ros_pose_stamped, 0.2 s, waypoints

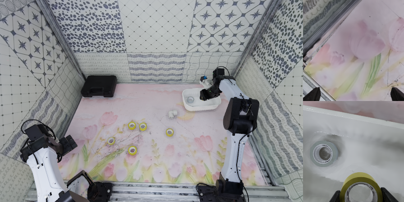R 542 -323 76, 37 15 -92, 36 -93 -1, 45. L 146 443 132, 30 28 -91, 69 -73 0, 93. Camera -91 -11 805, 63 4 -77, 3 -100 -3
right_pose: {position: {x: 0.5415, y: -0.3226, z: 0.0761}, orientation: {x: -0.963, y: -0.178, z: -0.200, w: 0.043}}
right_gripper: {position: 0.0448}
left_pose: {position: {x: 0.1458, y: 0.4426, z: 0.1319}, orientation: {x: -0.908, y: -0.360, z: -0.197, w: 0.079}}
left_gripper: {position: 0.0930}

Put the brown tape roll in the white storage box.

right_pose: {position: {x: 0.5654, y: -0.3164, z: 0.0250}, orientation: {x: -0.962, y: -0.178, z: -0.202, w: 0.041}}
right_gripper: {position: 0.0281}
left_pose: {position: {x: 0.1458, y: 0.4426, z: 0.1318}, orientation: {x: -0.909, y: -0.360, z: -0.196, w: 0.078}}
